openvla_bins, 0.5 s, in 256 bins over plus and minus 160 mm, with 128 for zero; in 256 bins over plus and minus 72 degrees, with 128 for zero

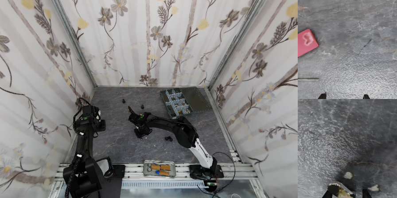R -57 270 901, -14 63 76, 85 -32 42, 29. L -321 188 806, -7 30 95, 98 -13 12, 40. Camera 884, 2 -63 -77

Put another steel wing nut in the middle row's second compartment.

128 128 128 128 128 128 66 128 128 128 128 128 128 106
